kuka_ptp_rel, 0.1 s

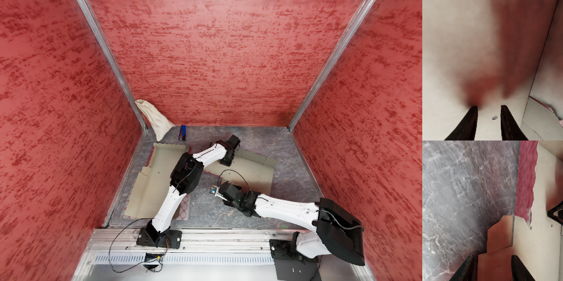R joints 62 94 50 -16 22 -25, 229 -6 52, 55 23 -80, 83 -21 51, 40. L joints -37 136 111 -45 -2 -107, 436 -15 20, 29 -18 -94, 89 -30 33, 25. Camera -43 67 800, 63 4 -77, 8 -100 1

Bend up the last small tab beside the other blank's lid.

R: PTP_REL {A1 -0.07, A2 0.91, A3 -0.41, A4 1.72, A5 0.02, A6 -0.23}
R: GRIP(40.4)
L: PTP_REL {A1 -0.04, A2 -0.51, A3 -1.01, A4 0.61, A5 -0.13, A6 -0.12}
L: GRIP(24.5)
